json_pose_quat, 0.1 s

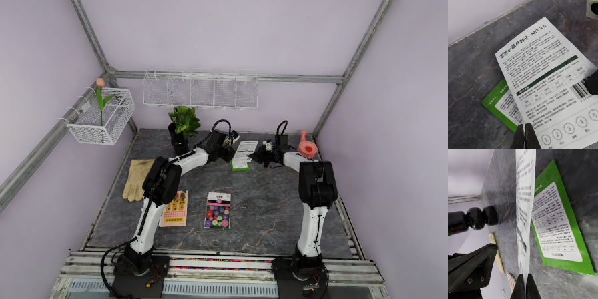R 495 -140 89, 38 77 -52, -25 -46 -85, 2. L 515 -44 96, 55 -55 -63, -71 -71 0, 0. Camera -127 2 867, 65 0 -76, 2 -100 2
{"right": {"position": [0.495, -0.140, 0.089], "rotation": [0.478, -0.847, 0.205, -0.107], "gripper": 0.002}, "left": {"position": [0.515, -0.044, 0.096], "rotation": [0.163, 0.835, -0.346, 0.396], "gripper": 0.000}}

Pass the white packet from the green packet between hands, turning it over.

{"right": {"position": [0.493, -0.140, 0.090], "rotation": [0.483, -0.845, 0.203, -0.104], "gripper": 0.000}, "left": {"position": [0.514, -0.044, 0.091], "rotation": [0.166, 0.837, -0.345, 0.391]}}
